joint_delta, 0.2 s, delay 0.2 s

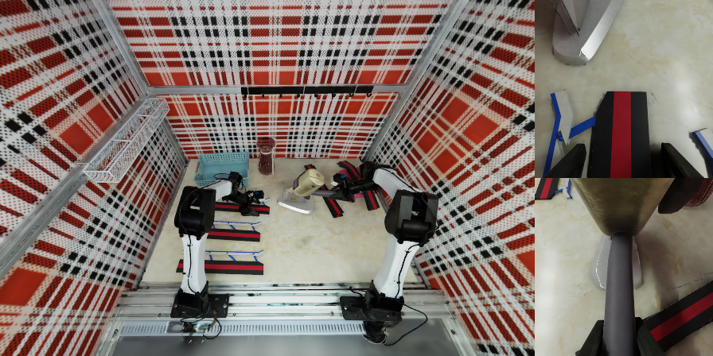R joints -8 124 99 -67 -50 -94, 427 -238 107, 10 76 -65, 99 -12 1, 24. L joints -10 129 87 -42 45 81, 403 117 15, -5 -70 -71, -100 5 1, 66. Camera -43 58 798, 64 1 -77, 1 -100 0

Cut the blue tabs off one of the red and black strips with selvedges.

R540509531449456487476 L500500500500499500499
